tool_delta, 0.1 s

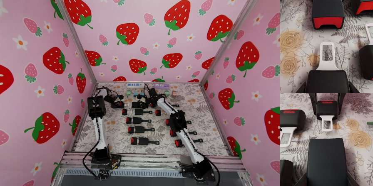R -25 883 577, -86 51 1, 1 1 100, 48. L -182 888 579, 72 69 -1, -2 0 -100, 53. Camera 903, -1 78 63, 100 1 0

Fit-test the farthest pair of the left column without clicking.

R500501498498499501491 L500500500500500500491
